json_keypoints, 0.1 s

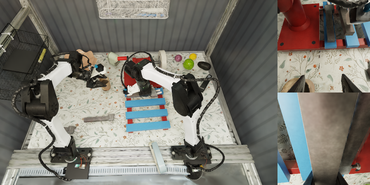R 312 -86 99, 12 -17 -98, 99 10 11, 24. L 364 150 153, 9 -78 -61, -100 -5 -7, 54. Camera -177 -38 863, 54 -1 -84, -2 -100 -1
{"right": {"points": [297.2, -65.5, 216.6, 290.2, -88.5, 97.0, 334.0, -83.9, 101.7]}, "left": {"points": [353.7, 244.1, 226.9, 327.1, 148.0, 150.5, 401.0, 151.8, 156.0]}}

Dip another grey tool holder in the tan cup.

{"right": {"points": [282.9, -68.7, 204.3, 274.6, -91.9, 86.4, 294.5, -90.7, 86.5]}, "left": {"points": [314.2, 249.3, 211.8, 283.7, 161.0, 127.7, 358.0, 164.5, 130.1]}}
